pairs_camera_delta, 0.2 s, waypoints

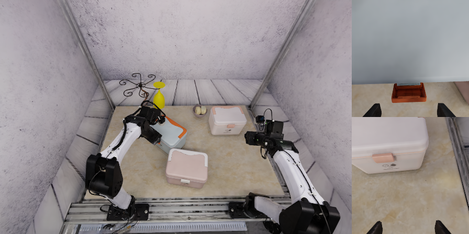R 415 105 814, 3 -5 100, 100 6 -2, 58. L -119 120 853, 24 40 88, 76 49 -43, 58. Camera 900, 1 -65 -76

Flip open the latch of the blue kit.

R: position x=+1 y=-25 z=-18 rotation rx=+5.9 ry=+0.2 rz=-1.3 grip=+1 | L: position x=-1 y=-3 z=-1 rotation rx=+1.0 ry=+0.0 rz=-0.7 grip=+1
